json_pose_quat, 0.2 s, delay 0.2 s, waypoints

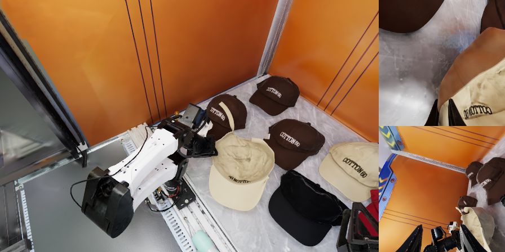R 220 -70 269, 66 75 10, 26 -10 -96, 45. L 169 294 60, 59 -24 -77, 51 -64 58, 13. Camera -129 0 700, 35 54 -77, 83 -55 0
{"right": {"position": [0.220, -0.070, 0.269], "rotation": [0.653, -0.655, 0.151, -0.350], "gripper": 0.045}, "left": {"position": [0.169, 0.294, 0.060], "rotation": [0.235, 0.871, 0.356, 0.243], "gripper": 0.013}}

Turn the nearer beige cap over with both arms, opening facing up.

{"right": {"position": [0.221, -0.070, 0.265], "rotation": [0.639, -0.675, 0.160, -0.331]}, "left": {"position": [0.178, 0.296, 0.058], "rotation": [0.246, 0.877, 0.294, 0.289], "gripper": 0.025}}
